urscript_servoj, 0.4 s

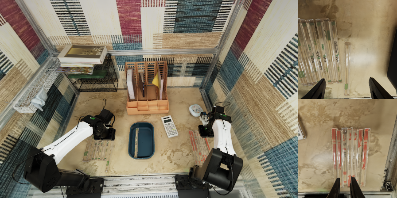R joints -25 77 60 -65 -4 -24, 233 -398 127, 15 1 -99, 0 -100 -1, 18. L joints -27 81 61 -62 -3 -24, 241 193 115, 13 -2 -99, -5 -100 1, 69. Camera -112 -59 915, 63 -1 -77, -3 -100 -1
servoj([-0.4278, 1.3434, 1.0522, -1.1262, -0.0739, -0.4271]) # right
rq_move(204) # right
servoj([-0.4747, 1.4107, 1.0667, -1.0784, -0.0503, -0.4130]) # left
rq_move(64) # left

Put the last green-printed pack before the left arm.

rq_move(205) # right
servoj([-0.6615, 1.5827, 1.2391, -1.1057, -0.0938, -0.6393]) # left
rq_move(60) # left
